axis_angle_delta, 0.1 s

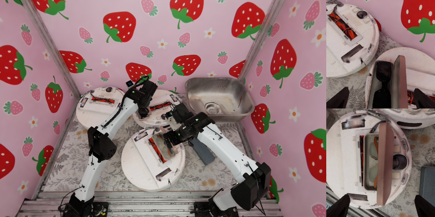R 261 -107 216, 26 28 -92, 50 -86 -11, 95. L 519 99 213, 67 34 -66, 55 -82 15, 95. Camera -132 -45 908, 65 -1 -76, -1 -100 1

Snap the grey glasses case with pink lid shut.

right position: 0.6 0.9 0.7; rotation: -0.01 -0.63 -0.78 3.3; gripper: 9.6
left position: 1.6 -1.5 0.1; rotation: -0.23 -0.56 -0.80 4.5; gripper: 9.6
